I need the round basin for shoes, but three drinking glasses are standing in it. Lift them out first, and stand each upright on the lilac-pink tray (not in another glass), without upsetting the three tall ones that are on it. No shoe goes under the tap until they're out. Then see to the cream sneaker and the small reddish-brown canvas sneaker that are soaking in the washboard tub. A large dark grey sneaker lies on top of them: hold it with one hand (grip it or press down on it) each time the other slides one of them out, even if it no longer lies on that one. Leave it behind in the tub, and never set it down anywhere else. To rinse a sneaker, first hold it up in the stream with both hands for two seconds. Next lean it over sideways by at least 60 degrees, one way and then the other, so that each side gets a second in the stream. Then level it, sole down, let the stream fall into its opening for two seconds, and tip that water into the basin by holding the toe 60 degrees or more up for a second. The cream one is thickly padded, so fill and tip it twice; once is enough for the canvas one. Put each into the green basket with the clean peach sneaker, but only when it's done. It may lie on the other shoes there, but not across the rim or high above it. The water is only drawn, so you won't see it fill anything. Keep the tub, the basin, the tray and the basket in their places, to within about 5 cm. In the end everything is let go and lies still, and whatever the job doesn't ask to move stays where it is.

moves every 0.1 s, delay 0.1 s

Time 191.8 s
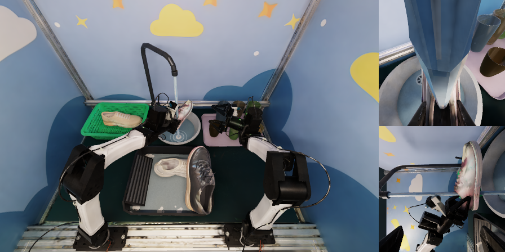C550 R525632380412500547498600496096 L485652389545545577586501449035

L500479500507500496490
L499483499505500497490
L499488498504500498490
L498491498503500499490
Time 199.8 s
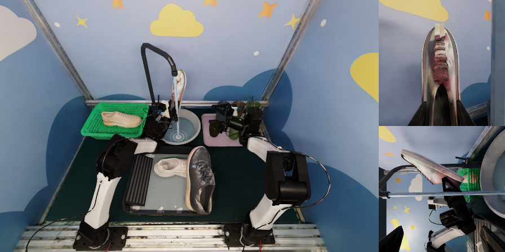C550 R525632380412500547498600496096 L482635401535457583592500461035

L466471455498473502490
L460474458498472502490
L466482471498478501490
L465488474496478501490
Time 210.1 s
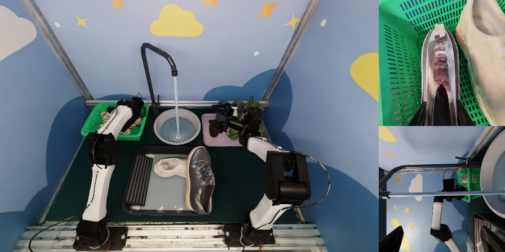C550 R525632380412500547498600496096 L399678395432572513534515593036

L500502500500500500524
L501504499
L502509499
L503511498498501498500
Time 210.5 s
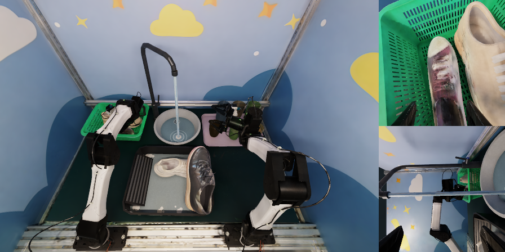C550 R525632380412500547498600496096 L398675395430570515533514593061

R500501497500500498500 L503501496499501501500
R500501495 L503490494500501504500
R500503489501500495500 L505471493503502508500
R500502484501500493500 L505456491505503511500
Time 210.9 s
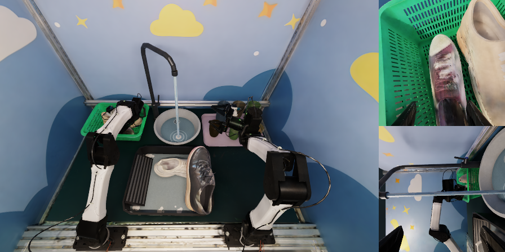C550 R525633380412501547499600496096 L398676394429570514533515593061

R500503484501500493500 L507457490505504512500
R500505482501500492500 L512460490504509511500
R500510480500500491500 L514467491503512510500
R500513477499501490500 L518476494502519507500
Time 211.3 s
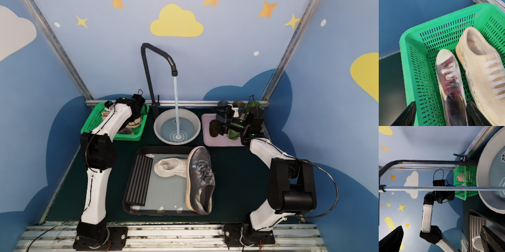C550 R525632375412507547507600498096 L400662390424561522538514592061

R500512476499501489500 L523480499503524504500
R500513476499501488500 L528484503503527502500
R500514477499500488500 L531485508504529500500
R500517476498500488500 L534489509503531498500
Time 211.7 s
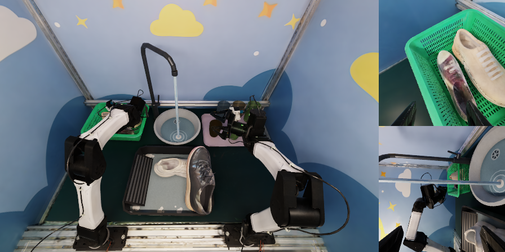C550 R526633368414515548517599500096 L405655385428557539556516581061

R500518476498500488500 L535494508501532497500
R499517475498500488500 L536496506501533497500
R499516474498500489500 L537497504501533496500
R498515474498499489500 L537499500501534496500
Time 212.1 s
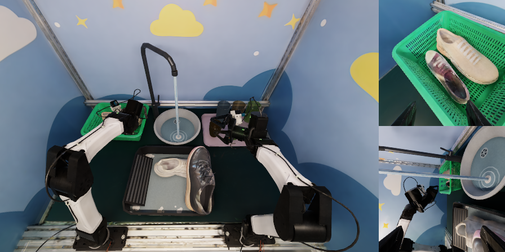C550 R527635362416524549527596500096 L412654382442559556576515563061

R497516474498499489500 L537499498501534496500
R497515474498499488500 L538500496501535496500
R497516473498499488500 L539500496501535496500
R498516473498499488500 L540500495501536496500
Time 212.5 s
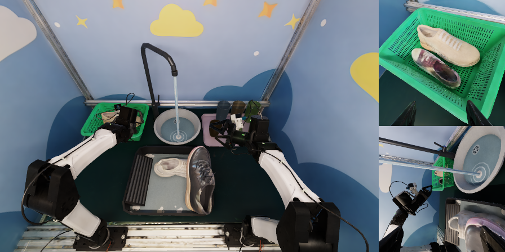C550 R526637355419532549537593501096 L418654376461562568591514540061

R498516473497499488500 L540500494501536496500
R499517474497499488500 L539499493502536496500
R499516474497499488500 L538499492502535496500
R499517474497499489500 L538499491502535496500
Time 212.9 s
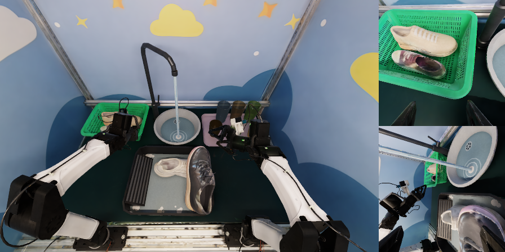C550 R527638348423540550547588502096 L426655370484564575599512511061

R499517473497499489500 L537498490502535496500
R499517473497500488500 L535498489502535495500
R499516474497500488500 L535498488502536495500
R500515474497500488500 L536498487502536495500
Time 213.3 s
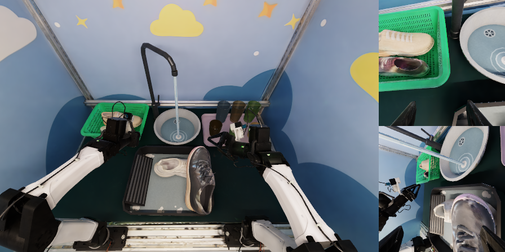C550 R526640341427548550556583502096 L432656365507565575598509483061

R501516475497500488500 L537498485502536496500
R502517475497500488500 L537499483501536496500
R501517475497500488500 L535500481501536496500
R502517475497500488500 L532503478500536496506
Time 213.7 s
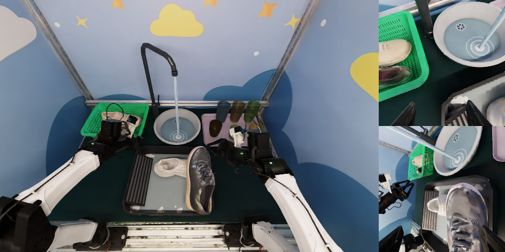C550 R526641335432553550563578503096 L438655361527565571591507459061

R502517475497500488500 L530506475499536496506
R503517475496501488500 L528507472499537497509
R503517475496501488500 L527508471499537497506
R503517476496501487500 L527508470499537496509
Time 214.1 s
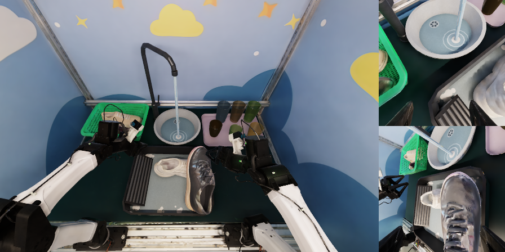C550 R526643327438560551572570504096 L443657354548566557573505432071

R504517476496501487500 L526509469499537496506
R504517476496502488500 L526509470498537495509
R506517476496503488500 L525509471498537495506
R506517477496504488500 L524506472498536495509
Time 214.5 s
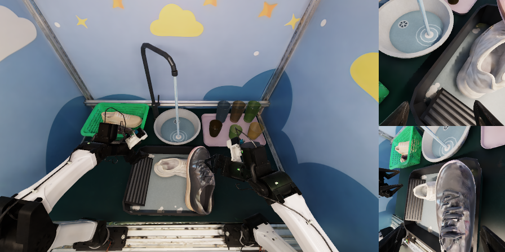C550 R525645320443565550578563506096 L447660346561568540553503415081

R507516480496504488500 L523501475499533494506
R507515485496504490500 L519498480500527493500
R508514488496505491500 L518498482500524493506
R507513490497505492500 L517498483499521493506
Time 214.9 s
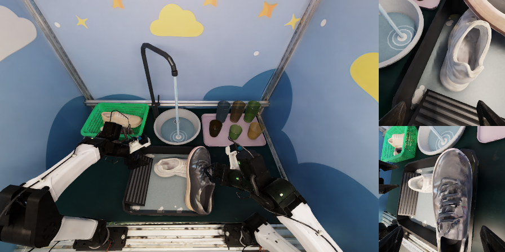C550 R525646314449570550583556507096 L450663340569569522530501404088

R506511490497504493500 L517498486499519493500
R506509491498504494500 L516497488498517493500
R506509493497504495500 L516497489498515492500
R506509493498503495500 L516497489498515492500
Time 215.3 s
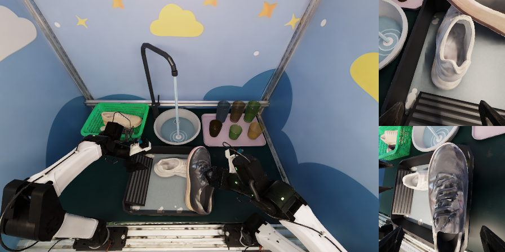C550 R526647311453572551586551506096 L451664336571570511515500401092

R505509492498503495500 L516497488498515492500
R504508493498502495500 L516496491498513492500
R504508495498502496500 L515495494498510492500
R505507498498503497500 L514494496498507492500
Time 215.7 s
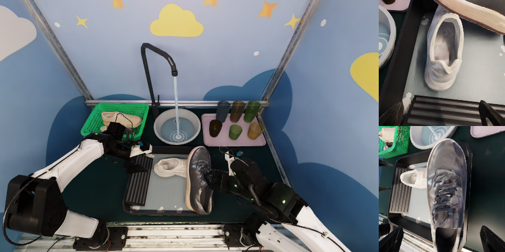C550 R526648309455574551587549506096 L452665334571570505507500400092

R505506499498503497500 L513494498498506492500
R504506498498502498500 L513494498498505492500
R503506498498501498500 L513494499498505492500
R502505498 L512494499498504492500
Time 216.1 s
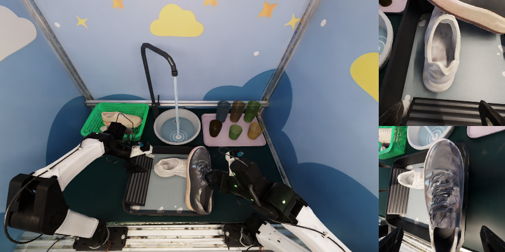C550 R527649309457574551588548504096 L453664333573569503504500400092

R501504499 L508495499498503494500
R501503499 L505495498499501496500
L503497499
L501499499
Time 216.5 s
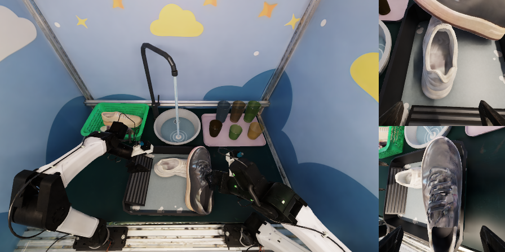C550 R527650308458575551588547503096 L455663333576565500501498400092

hold
hold
hold
R497504502 L504504500
R495508504 L508509501
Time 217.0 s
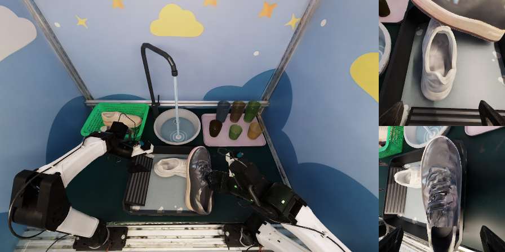C550 R528650308458575550588547503096 L456663333576565500501498400092

R490517508500501500500 L518518501501500500500
R484522512 L524528501
R480525516502501500500 L528535502500498500500
R480521518504502501500 L527534506
